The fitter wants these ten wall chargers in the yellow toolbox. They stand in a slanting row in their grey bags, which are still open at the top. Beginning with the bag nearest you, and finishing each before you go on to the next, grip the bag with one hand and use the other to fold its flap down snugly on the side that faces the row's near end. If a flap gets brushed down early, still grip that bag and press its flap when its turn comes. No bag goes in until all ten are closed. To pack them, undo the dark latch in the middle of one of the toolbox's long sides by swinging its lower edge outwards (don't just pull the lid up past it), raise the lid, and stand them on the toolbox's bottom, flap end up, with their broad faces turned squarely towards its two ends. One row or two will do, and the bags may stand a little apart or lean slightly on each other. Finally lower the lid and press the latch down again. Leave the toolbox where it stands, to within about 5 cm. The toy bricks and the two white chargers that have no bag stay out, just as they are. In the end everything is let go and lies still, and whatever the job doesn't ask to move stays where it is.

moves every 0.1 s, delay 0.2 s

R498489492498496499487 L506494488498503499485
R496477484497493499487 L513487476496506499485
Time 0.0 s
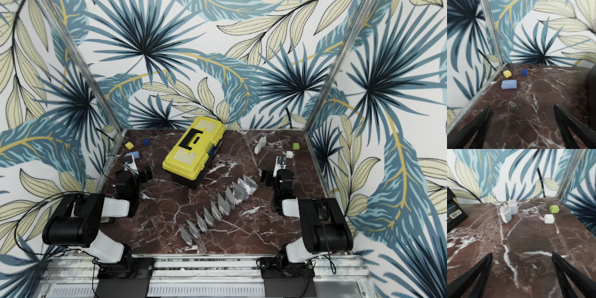C552 R561699379509541591599503488093 L400692381477524594597504523094

R494467477495490498493 L518481466494509499492
R495476480495491498500 L515486474495508499500
R491490478491489497488 L518498473490509499484
R487499475488488497488 L521508469486510498484
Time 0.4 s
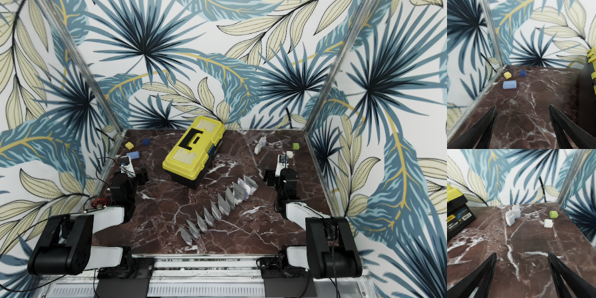C552 R560689375505538592600503493081 L401683374480522596598503520079

R484493471488486497494 L524504462485512498491
R486489478492489498500 L519502470488510499500
R482494477492488498491 L519506469486510499484
R477503473491487497491 L521506468485510499484
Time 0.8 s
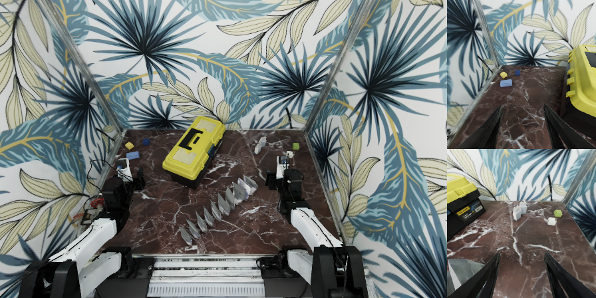C552 R556685368496544590600500504069 L406677365489525596599502511063

R472503468491485497495 L523497464486512499492
R476500474493487498500 L518490472491509499500
R475503472493487498492 L519493473490510499487
R472505470493486497492 L522499472487511499487
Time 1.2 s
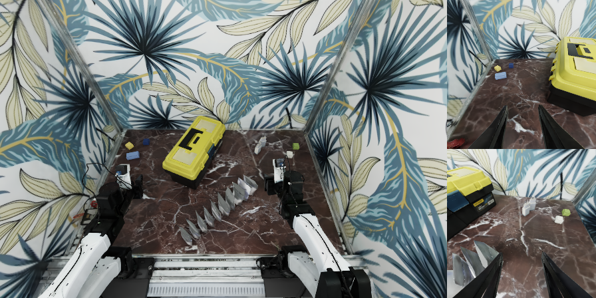C552 R550684361487549586599499515061 L411675355498533594600502502048

R466504465493484497495 L525496467486513499493
R466505463493484497491 L526492469488513499492
R468508462492485497492 L526495472487514499492
R470509463491485496500 L526500473486514499495
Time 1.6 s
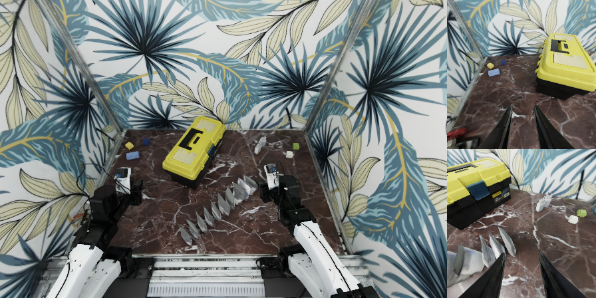C552 R541684353475553581595498530051 L417671347508541591600501491034

R471509463492487496493 L526501476487514499494
R472508464492488496493 L527499479488514498494
R473505465493489497500 L527500481488514498500
R475504467494493497495 L527501484487513498500
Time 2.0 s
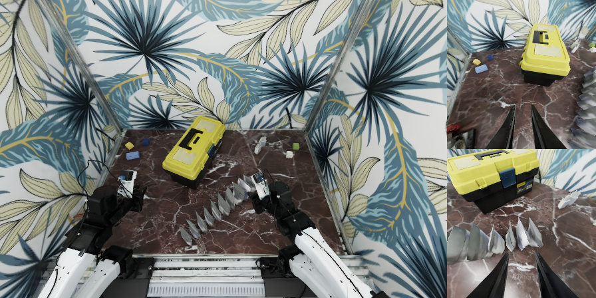C552 R528686341462559571587498549041 L425670339521550584597499476024

R475503468496495498495 L528501485487514498500
R475501470497497499500 L528500486488514497500
R477501473 L528499487489513497492
R478502475499504500500 L529499487489514497492
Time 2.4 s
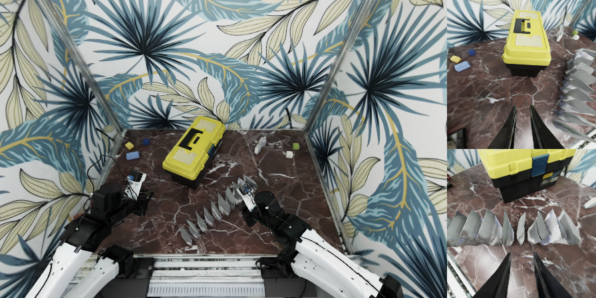C552 R516689329453564561578499562035 L433671334533560573592495462022

R478503476499505501500 L529498488489514497500
R478503479500508501500 L528498488489514497500
R476501480502509503500 L529497487489514496500
R473497481503510505500 L530496487489515496500
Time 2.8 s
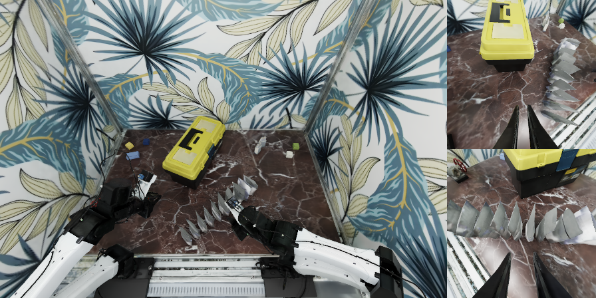C552 R506692317450566556573499568035 L441672331543568560586489450015

R481491492503510507500 L521495490492510497500
R480489493503510508500 L521495490493510497494
R476489488503509508500 L523495488492512497494
R468494478503507507500 L528495488491514496500
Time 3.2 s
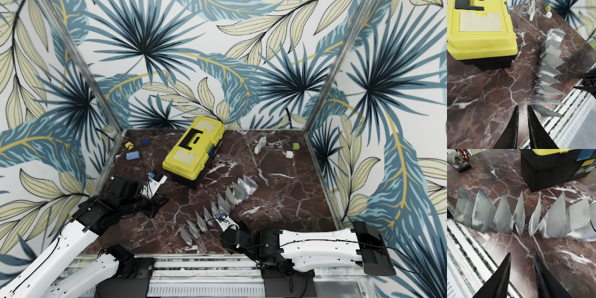C552 R499696309453568556574496567035 L449673328551573546579482441013

R467496477502506506500 L529496488490515497500
R471496481502507506500 L527496487490514497500
R474491485502507508500 L524494487492513497500
R478492487502507507500 L520493489493511497500
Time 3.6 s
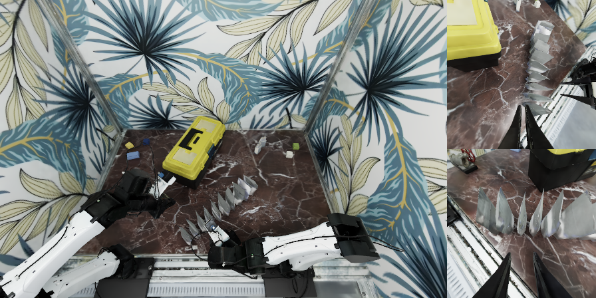C552 R489699301453567557575496567035 L456674325557576532571474435008

R486493492502506505500 L515493491496509497500
R493493498502505504500 L515493491496509497492
R497492502502505504500 L515494491496510498492
R499492503503504503500 L516494491495510498500
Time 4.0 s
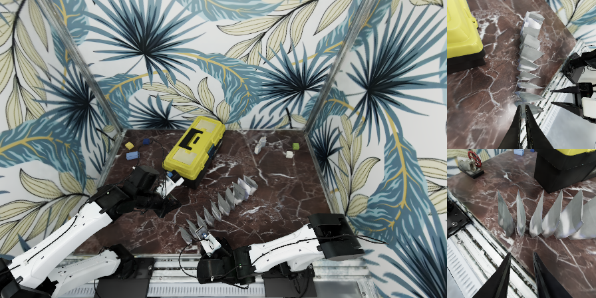C552 R483699297452565558576498565035 L461674323560577521565468431004

R499493502503503502500 L514494492496509498500
R499493502503502501500 L513494492496508498500
R499494502502502501500 L512494492496508498500
R500495502 L512494492496508498500
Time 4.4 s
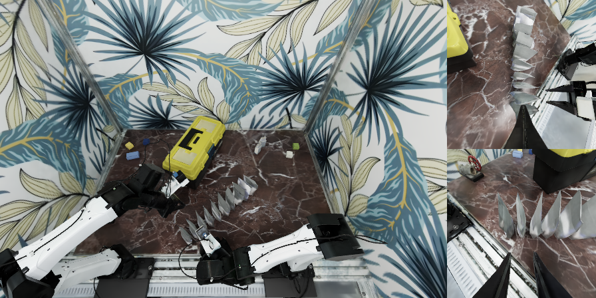C552 R482698297452564560578500563035 L465674322561578513560465428000

R501497501 L511494493497507498500
R502500501 L508494493498506498500
R502501501 L505494494499505498500
L504494495499504498500
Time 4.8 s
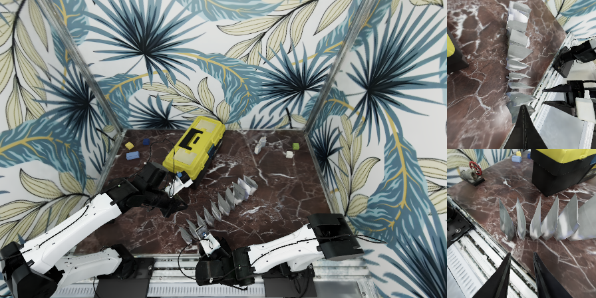C552 R482697297451562561579500562035 L468674321562578508557462427000

L503494496499503499500
L503494497499503499500
L503496497
L502498497
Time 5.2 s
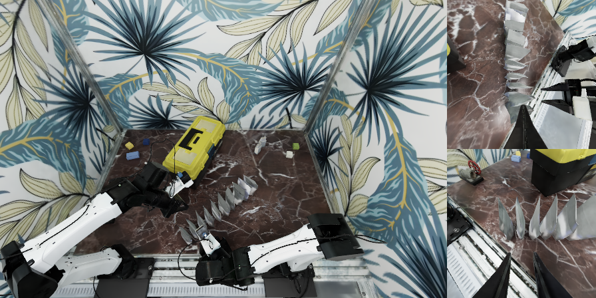C552 R482697297452563562579499562035 L468673320563577506555461426000

L500500498
hold
hold
hold
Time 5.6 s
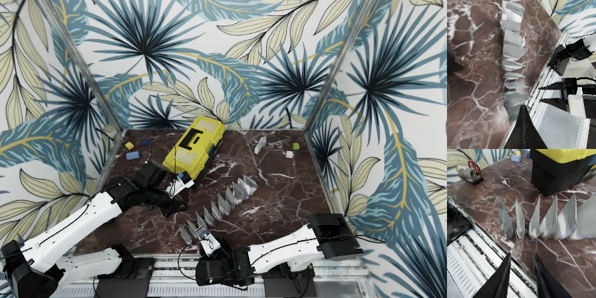C552 R482697297452563562579499562035 L469673319564577504553460425000

hold
R492511494503500502500 L500510497499501502500
R484522489505500504500 L501521492498502503500
R479529486506500506500 L501529489497504505500
R485520490504501507500 L500526491497503504500
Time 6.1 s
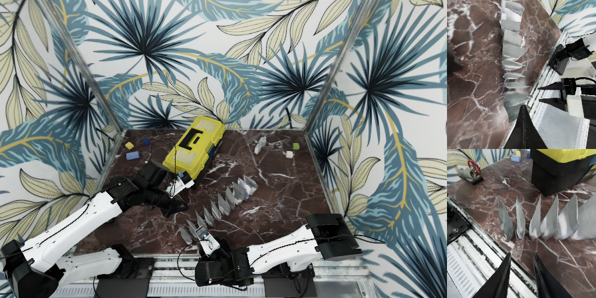C552 R481699297452562562578498562035 L469673319563577503553460425000

R485512494503502510500 L499523494498502504500
R485508497503502510500 L500522495499502504500
R486512497503501508500 L500524493498502505500
R489512497503501506500 L499523494498502505500
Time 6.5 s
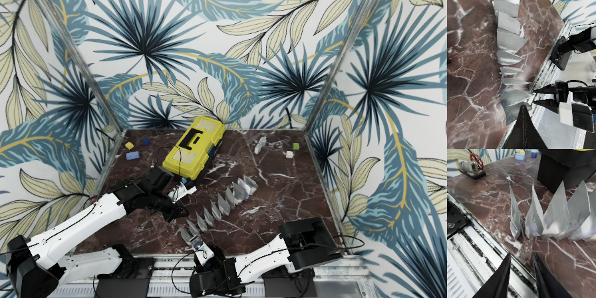C552 R475707294450557565578497562035 L469680315560580497551459425000

R492507497503500506500 L498518497499501504500
R493504500502500505500 L497515499500500504500
R495503503502500503500 L497514499500500503500
R496504505 L496515499500500504500
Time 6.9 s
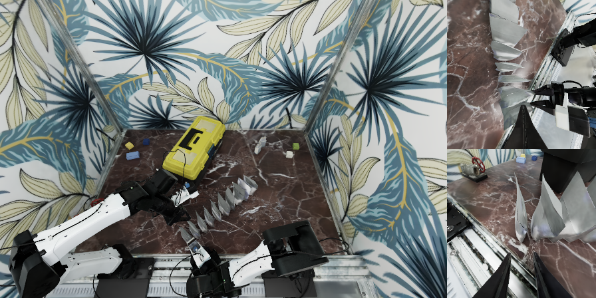C552 R472711293449555566579499561035 L469683313558581494551458425000

R497505507 L495516499500500504500
R497506508 L495516499500501504500
R497505507 L496515499500501504500
R498505504 L496513500500500503500
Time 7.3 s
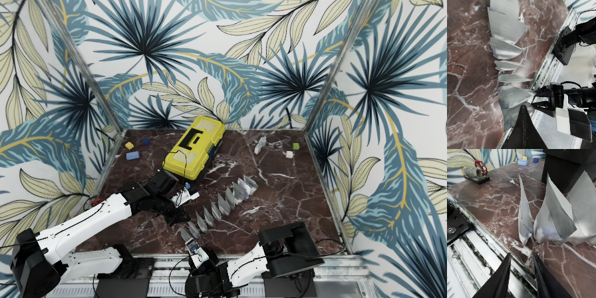C552 R470711294448553567579500562035 L469685313557582493551458425000

R499503502 L496511500
R500503501 L496510500
R501503501 L496509500
R501503501 L496508500
